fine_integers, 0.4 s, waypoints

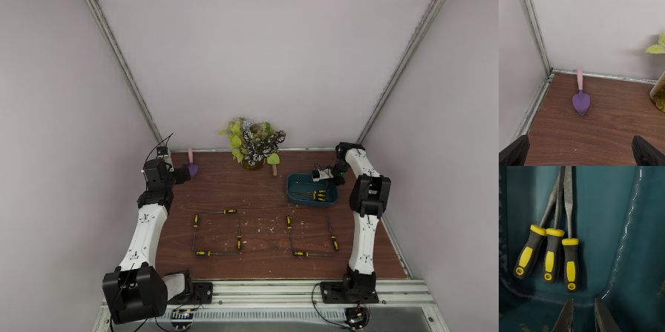R 458 -332 48, -5 19 -98, 100 2 -5, 21. L 400 365 275, 89 13 -44, 14 -99 1, 93. Camera -126 50 897, 65 1 -76, 0 -100 -2
45776,-33229,4792,-20844,-21090,-1564,2072,40047,36541,27513,-25960,-1929,-16256,9260

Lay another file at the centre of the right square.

44979,-32625,3792,-20310,-20842,-1617,1998,40094,36469,27473,-25987,-1882,-16250,9260
